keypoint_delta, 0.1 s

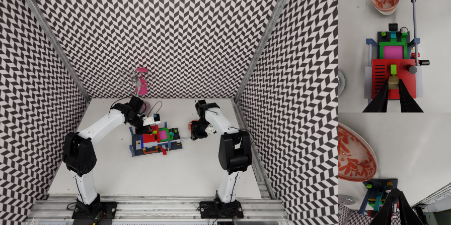R 136 780 453, -25 97 -5, 17 -1 -98, 15. L -115 744 475, 48 87 8, 17 0 -99, 20. Camera 880, -1 77 63, 100 1 0

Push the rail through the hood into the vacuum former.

R488501499503500486497500515 L500500500498500512502500488
